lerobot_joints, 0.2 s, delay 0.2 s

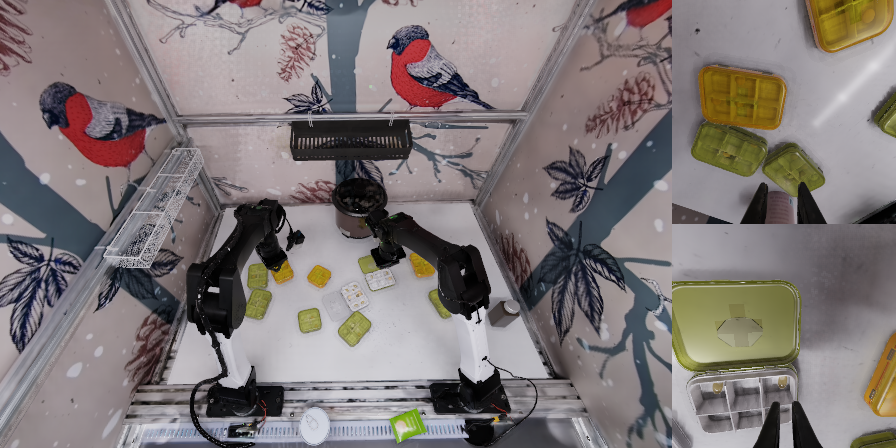R joints 28 125 104 -67 8 10, 394 -125 56, 9 -10 -99, 28 -95 12, 7. L joints -8 109 95 -77 1 46, 354 251 123, -2 0 -100, -81 -59 1, 18. Camera -118 50 887, 65 0 -76, -1 -100 -1
{"right_j1.pos": 27.6, "right_j2.pos": 125.2, "right_j3.pos": 103.9, "right_j4.pos": -67.1, "right_j5.pos": 8.2, "right_j6.pos": 10.3, "right_grip.pos": 8, "left_j1.pos": -8.0, "left_j2.pos": 109.2, "left_j3.pos": 95.3, "left_j4.pos": -77.2, "left_j5.pos": 1.1, "left_j6.pos": 46.4, "left_grip.pos": 20}

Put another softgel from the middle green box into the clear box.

{"right_j1.pos": 27.3, "right_j2.pos": 118.0, "right_j3.pos": 92.0, "right_j4.pos": -56.7, "right_j5.pos": 6.1, "right_j6.pos": 8.9, "right_grip.pos": 19, "left_j1.pos": -8.0, "left_j2.pos": 109.2, "left_j3.pos": 95.3, "left_j4.pos": -77.2, "left_j5.pos": 1.1, "left_j6.pos": 46.4, "left_grip.pos": 20}
